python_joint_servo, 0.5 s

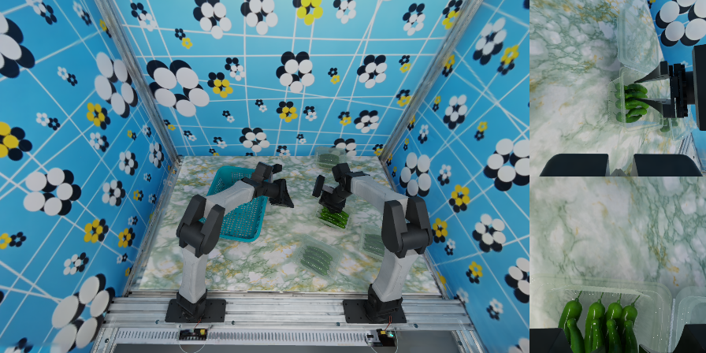R joints 10 110 80 -45 -12 -59, 385 -236 45, 20 25 -95, 93 -35 10, 35. L joints -29 117 85 -15 40 -29, 357 -42 111, 14 -82 -55, -36 -56 75, 0. Camera -123 60 875, 64 1 -77, 0 -100 -1
right.servo_j([0.176, 1.921, 1.392, -0.792, -0.212, -1.028])
right.gripper.move(0.035)
left.servo_j([-0.515, 2.034, 1.485, -0.263, 0.700, -0.511])
left.gripper.move(0.000)

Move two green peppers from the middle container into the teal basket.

right.servo_j([0.176, 1.937, 1.367, -0.748, -0.211, -1.027])
left.servo_j([-0.515, 2.034, 1.485, -0.261, 0.700, -0.511])
